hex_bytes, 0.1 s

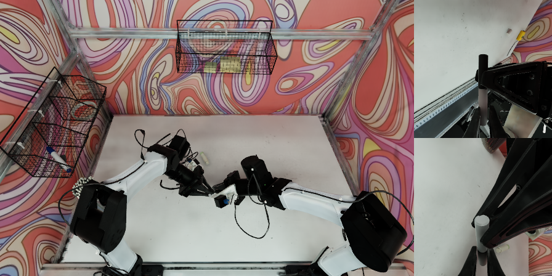R 32 755 378, -81 55 22, -28 -69 67, 11. L 4 729 350, 76 60 -26, 65 -71 26, 10. Camera 880, 0 78 63, 100 0 0

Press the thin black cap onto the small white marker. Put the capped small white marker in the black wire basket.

7AA7E081880E8147FCFFF71580D7F47D172C79DFFF
